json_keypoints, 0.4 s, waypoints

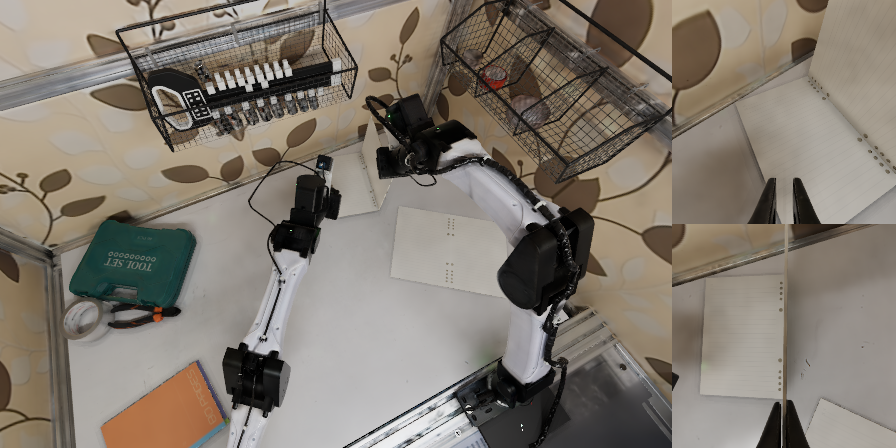R 533 -299 146, 48 -3 -88, -24 -97 -10, 2. L 574 -154 87, 63 -57 -53, -66 -75 1, 12. Camera 170 16 766, 40 -19 -90, -43 -90 1
{"right": {"points": [475.0, -295.6, 250.8, 535.4, -288.1, 146.7, 530.0, -309.6, 144.5]}, "left": {"points": [497.4, -86.4, 149.7, 562.9, -166.4, 86.7, 584.1, -142.3, 86.4]}}

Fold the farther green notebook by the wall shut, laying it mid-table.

{"right": {"points": [477.1, -295.7, 253.3, 539.8, -290.1, 150.6, 535.0, -309.4, 148.6]}, "left": {"points": [497.4, -87.2, 141.6, 562.0, -166.4, 76.7, 583.0, -142.8, 76.5]}}
